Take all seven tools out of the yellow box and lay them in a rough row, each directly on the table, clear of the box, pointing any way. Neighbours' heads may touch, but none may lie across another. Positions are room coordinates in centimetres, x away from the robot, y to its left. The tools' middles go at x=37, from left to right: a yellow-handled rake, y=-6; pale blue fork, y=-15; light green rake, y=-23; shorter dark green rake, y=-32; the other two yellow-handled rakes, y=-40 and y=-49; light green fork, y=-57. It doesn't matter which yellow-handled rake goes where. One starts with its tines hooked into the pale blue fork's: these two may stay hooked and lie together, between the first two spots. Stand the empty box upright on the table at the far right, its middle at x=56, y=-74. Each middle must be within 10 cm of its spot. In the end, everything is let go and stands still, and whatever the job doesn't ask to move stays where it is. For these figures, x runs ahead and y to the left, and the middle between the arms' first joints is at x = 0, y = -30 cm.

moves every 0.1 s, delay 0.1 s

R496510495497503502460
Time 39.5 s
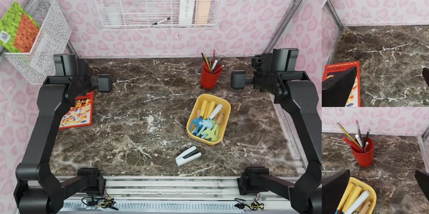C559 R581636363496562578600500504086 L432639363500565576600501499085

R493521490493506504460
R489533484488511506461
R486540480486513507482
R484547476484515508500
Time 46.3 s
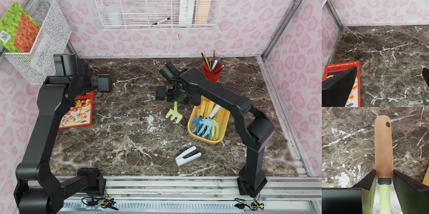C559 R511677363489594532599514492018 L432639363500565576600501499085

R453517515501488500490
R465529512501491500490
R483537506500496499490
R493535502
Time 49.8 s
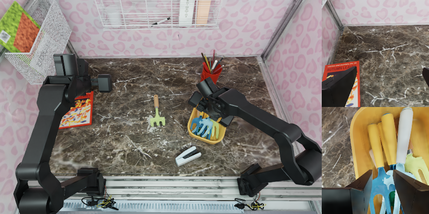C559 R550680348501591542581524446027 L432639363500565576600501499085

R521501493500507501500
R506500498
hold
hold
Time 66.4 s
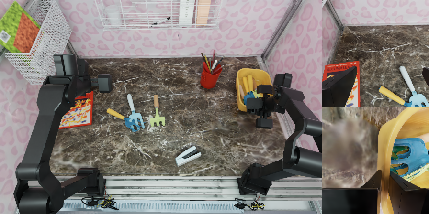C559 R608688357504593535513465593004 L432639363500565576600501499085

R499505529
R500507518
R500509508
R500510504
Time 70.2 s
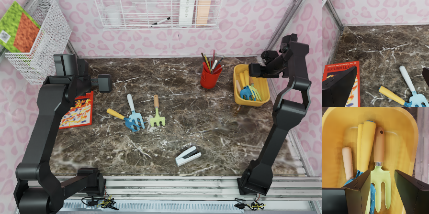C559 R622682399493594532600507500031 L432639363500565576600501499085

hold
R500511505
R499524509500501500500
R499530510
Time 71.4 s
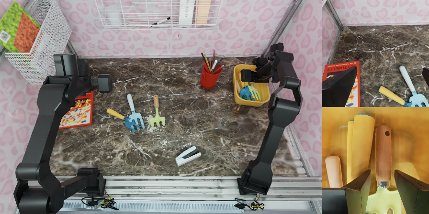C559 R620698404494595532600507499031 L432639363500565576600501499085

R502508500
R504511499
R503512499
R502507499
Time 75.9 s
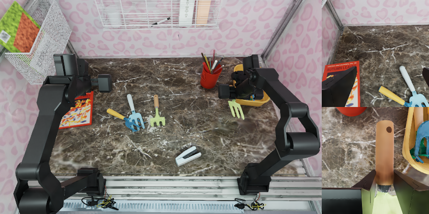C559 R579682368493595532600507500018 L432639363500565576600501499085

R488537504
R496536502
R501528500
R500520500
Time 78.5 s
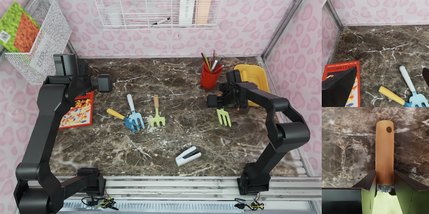C559 R574702369494595532600507500025 L432639363500565576600501499085

hold
hold
hold
hold
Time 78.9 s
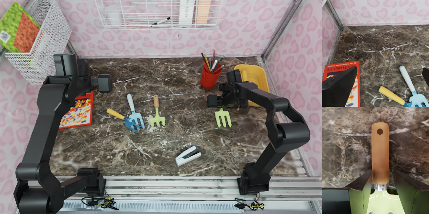C559 R574702369494595532600507500028 L432639363500565576600501499085

R500488498
R501476496
R505460495
R510452492500501500500
R527458493500502500500
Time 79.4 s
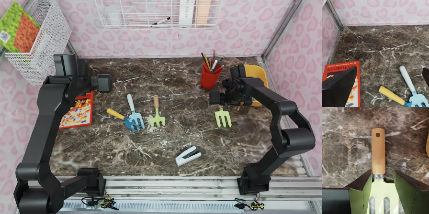C559 R575691367493595532600507499028 L432639363500565576600501499085

R544470494500503501500
R551486510500503502500
R550494526501504502500
R542500540500503502500
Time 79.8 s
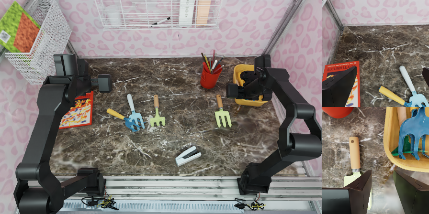C559 R592680369493594532599509495028 L432639363500565576600501499085

R537501545500503502500
R532501548500503502500
R530502548500503502500
R523502539500502502500
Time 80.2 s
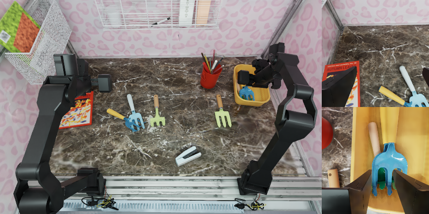C559 R607681387492594533599512490028 L432639363500565576600501499085

R518502530500502501500
R509501515
R503501505
hold
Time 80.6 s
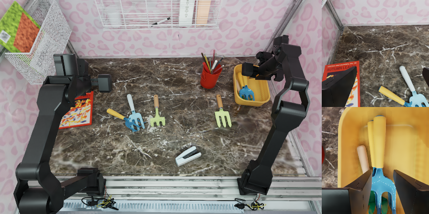C559 R613682397491594533598514488028 L432639363500565576600501499085

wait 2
R500513504
R497525509
R497528509
R498524508
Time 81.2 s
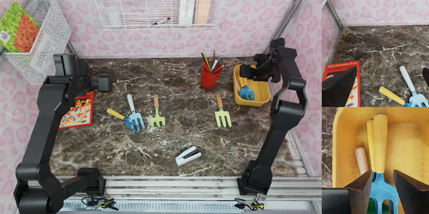C559 R612688399491594533598514488028 L432639363500565576600501499085

R499518507
R499518506
R499517506
R498516506
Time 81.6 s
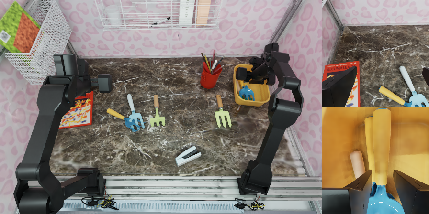C559 R611696401491594533598513488028 L432639363500565576600501499085

R499510503
R499504501
R500502499
hold
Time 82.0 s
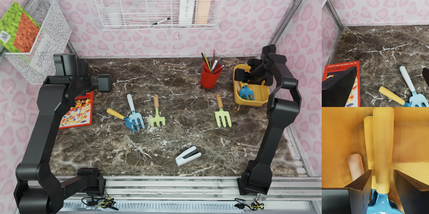C559 R611698403491594533598513488028 L432639363500565576600501499085

R500503499
R499502500
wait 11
R500501500500501501471
R500500499500501501471
R501501499500500500483
R501500499500500500485
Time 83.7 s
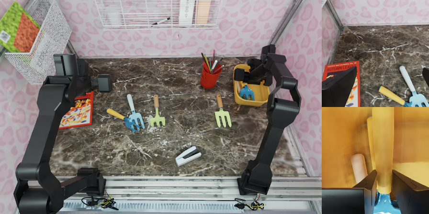C559 R610698403490594534598514488015 L432639363500565576600501499085

R501500499500500500485
R500500499500500500485
R501493499
R502483499
R502477499
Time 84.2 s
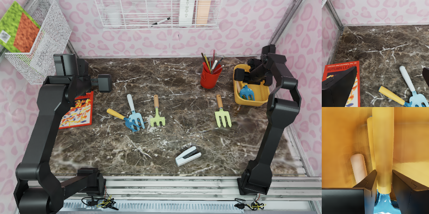C559 R610698402490594533598514488015 L432639363500565576600501499085

R500473501
R500467501
R500462500
R500464500
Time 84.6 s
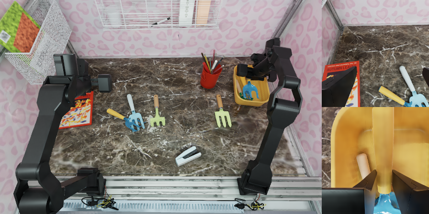C559 R611688402491594532598514487015 L432639363500565576600501499085

R500469500
R500482500
R500491500
R500496500
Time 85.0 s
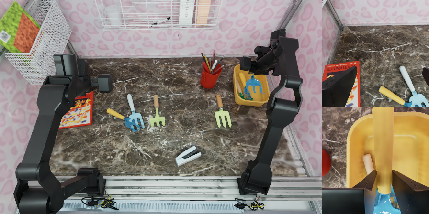C559 R611679402491594532598514487015 L432639363500565576600501499085

R500496501
R501495500
R500495500
R500497500
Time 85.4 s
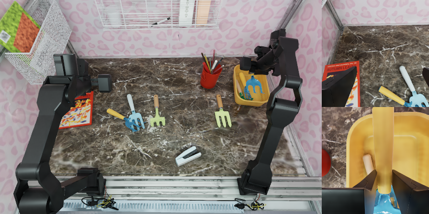C559 R611679402491594532598514487015 L432639363500565576600501499085

hold
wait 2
R494500487500499500490
R488500474
R481501458499498500490
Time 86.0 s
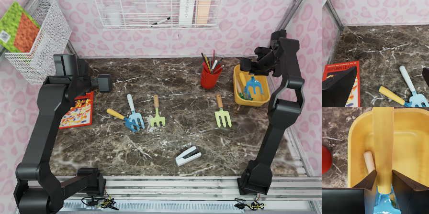C559 R610679399491594533598514488015 L432639363500565576600501499085

R475500448
R468501444500497500490
R463501446500496500490
R453501457500497500490
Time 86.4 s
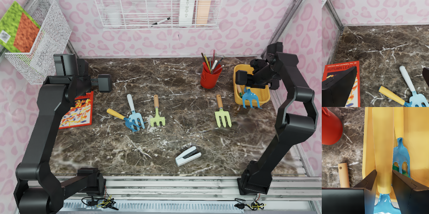C559 R598678379489594532599514492015 L432639363500565576600501499085

R446501467500497500490
R439502483500497500490
R436501494500497501490
R435504502500498501490
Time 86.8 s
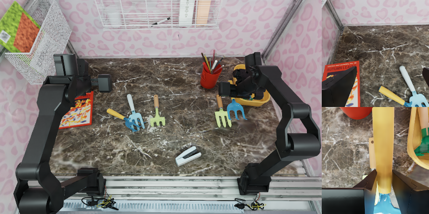C559 R576678368488594531599514497015 L432639363500565576600501499085

R436506506500498500490
R449519507
R461531505501499500490
R483539503
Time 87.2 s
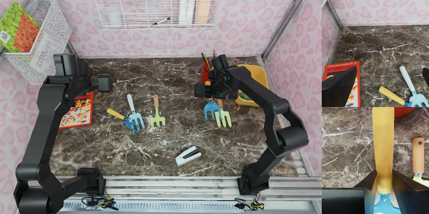C559 R553683370487594532599514499015 L432639363500565576600501499085

R494541502
R501532501
R500523500
R500515500
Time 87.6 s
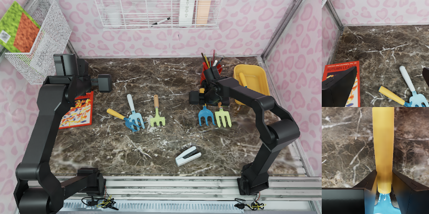C559 R550697370487594532599514499015 L432639363500565576600501499085

R500515500
R500509500
R500504499
hold
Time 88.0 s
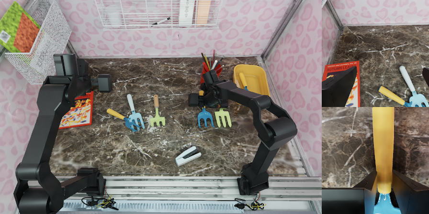C559 R550702370487594532599514499015 L432639363500565576600501499085

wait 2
R500501500499500500517
R499501500500499500517
R500500500500500500516
hold
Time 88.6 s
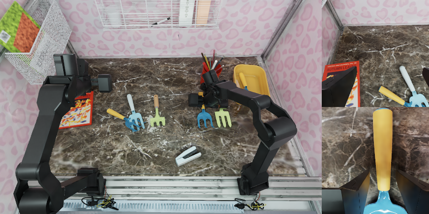C559 R550702370487594532599514499033 L432639363500565576600501499085

hold
hold
hold
R501487498
R502474496
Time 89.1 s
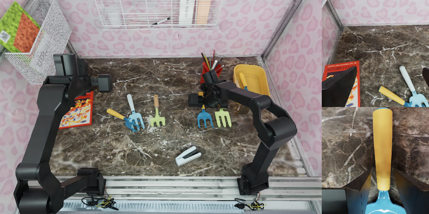C559 R550701370487594532599514499031 L432639363500565576600501499085

R511458493
R520452491
R540463492500500498500
R554479494499500496500
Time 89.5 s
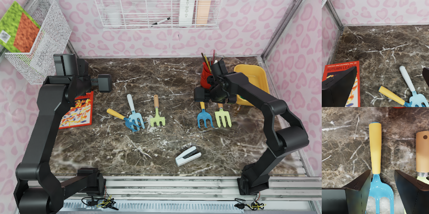C559 R557685368487594532599514499031 L432639363500565576600501499085

R562492496499501496500
R562496499499500496500
R561499509499500496500
R559498518499500496500
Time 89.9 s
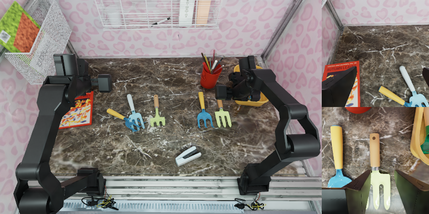C559 R581681367492595531600509498031 L432639363500565576600501499085

R553500532499500496500
R547502540499500496500
R538502547499500496500
R533503550499500497500
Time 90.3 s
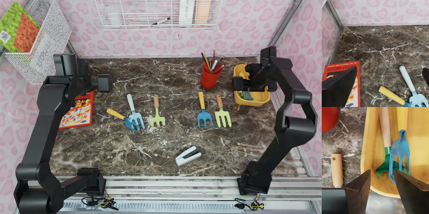C559 R601682380497596529600504498031 L432639363500565576600501499085

R524502543500500497500
R519502534
R510502517
R503501505
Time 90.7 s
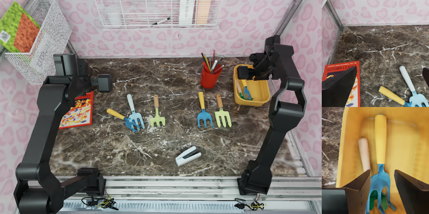C559 R610683396500596529600501498031 L432639363500565576600501499085

hold
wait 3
R499511503
R499521505
R499527507
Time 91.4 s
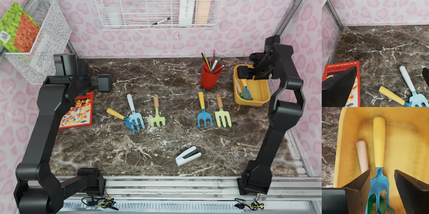C559 R611685397500596529600500498031 L432639363500565576600501499085

R499529506
R501522506
R500518505
R500513504
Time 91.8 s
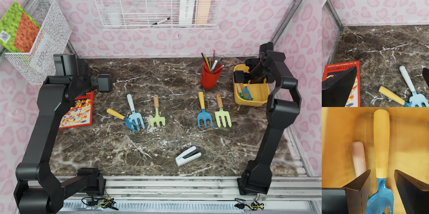C559 R611695399500596529600501498031 L432639363500565576600501499085

R500515503
R501514504
R500514505
R500509503
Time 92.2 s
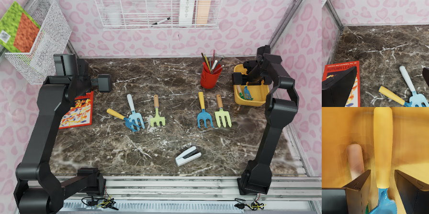C559 R611701401500596529600501498031 L432639363500565576600501499085

R500504500
hold
hold
hold
R501500500499500499468
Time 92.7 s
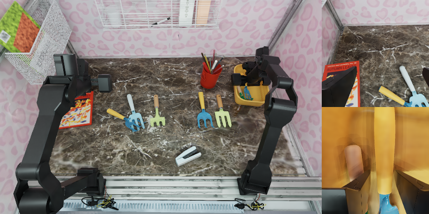C559 R610702401500596529600501498031 L432639363500565576600501499085

R500500500500500499468
R500500500500500500483
R499500500500499500485
R500499501500500500485
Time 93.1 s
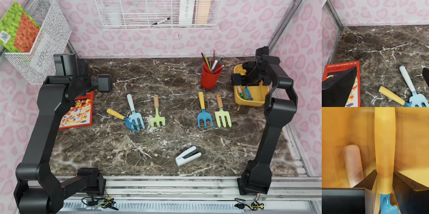C559 R611702401501596528600500498015 L432639363500565576600501499085

R500500500500500500485
R500489500
R500478499
R499465500
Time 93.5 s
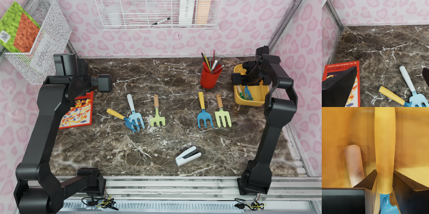C559 R610700401500596528600500498015 L432639363500565576600501499085

R500462500501500501490
R499461499
R499463499
R500477499
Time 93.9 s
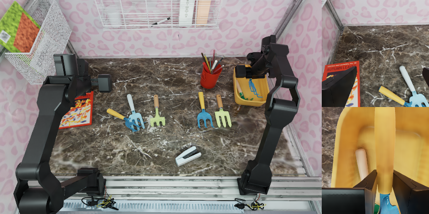C559 R611685401500596529600501498015 L432639363500565576600501499085

R500492500
hold
hold
hold
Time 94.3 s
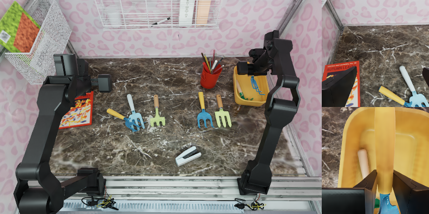C559 R610682401500596529600501498015 L432639363500565576600501499085

hold
R494500487
R488500474
R480501458
R475500447
R469500444
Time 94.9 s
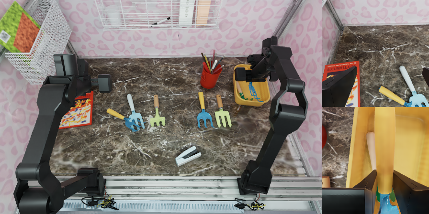C559 R604681389499596529600501498015 L432639363500565576600501499085

R464500446499500500490
R454499455
R447500463
R439500477500499501490
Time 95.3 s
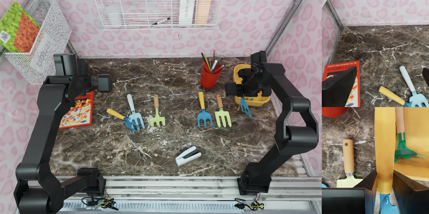C559 R588681369500596528600501498015 L432639363500565576600501499085

R437500487
R435500496
R435500501
R436503509
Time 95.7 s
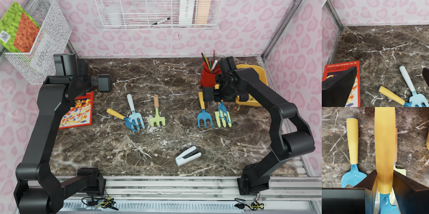C559 R562681364499596528600501500015 L432639363500565576600501499085

R437507515
R445515516
R452524513
R465532505
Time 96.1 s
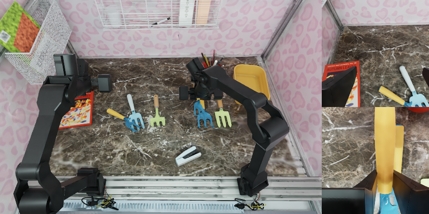C559 R539686369500596528600500500015 L432639363500565576600501499085

R474534498
R487529496
R494521498
R498516499
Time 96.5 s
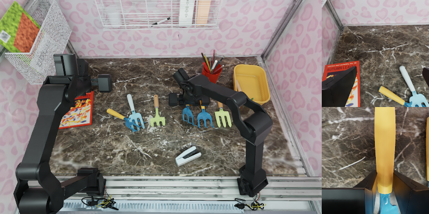C559 R530698369500596529600500500015 L432639363500565576600501499085

R500515500
R500509500
R500504500
hold
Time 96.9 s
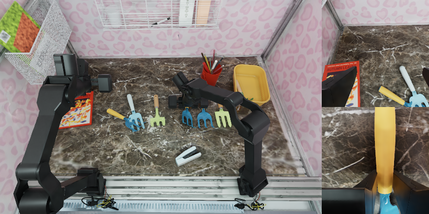C559 R529703369500596528600500499015 L432639363500565576600501499085

hold
R501500500500499500515
R500500500500499500515
R501500500500500500514
hold
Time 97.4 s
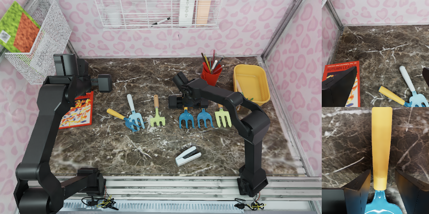C559 R529703369500596529600500500030 L432639363500565576600501499085

hold
hold
hold
R500487497
R500473496
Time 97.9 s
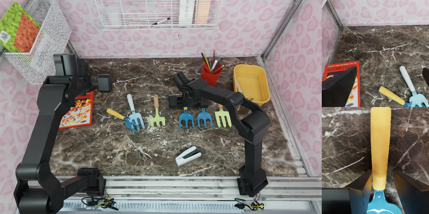C559 R530702369500596529600500500028 L432639363500565576600501499085

R508457493
R516449491
R538460492499499500500
R553478492498497499500
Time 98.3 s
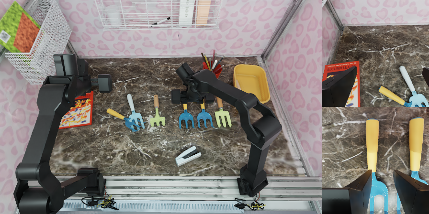C559 R534685366500596529600500500028 L432639363500565576600501499085

R564492495497497499500
R564496496498497499500
R564498498498497499500
R564499500498497499500
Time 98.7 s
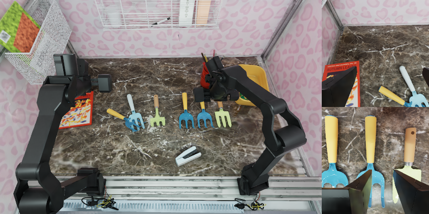C559 R559681364500597525600500503028 L432639363500565576600501499085

R564500505498497499500
R562500508498497500500
R557502521498496500500
R553502531497496499500
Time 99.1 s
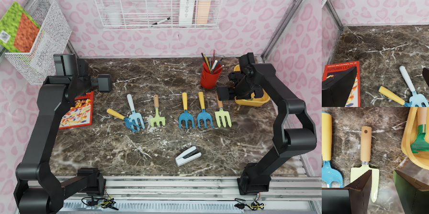C559 R584681367499598522600500507028 L432639363500565576600501499085

R544503543498496499500
R535503549498497499500
R522504544498497500500
R515504536
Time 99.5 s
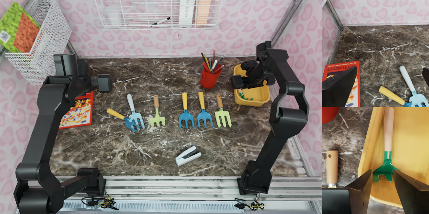C559 R601682384498598519599500512028 L432639363500565576600501499085

R507501519
R502500506
hold
hold
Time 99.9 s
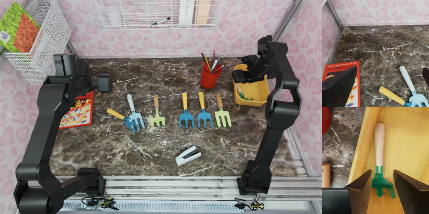C559 R603683390498598518599500513028 L432639363500565576600501499085

R500512502
R499522504
R500529505
R499529505
R499524504
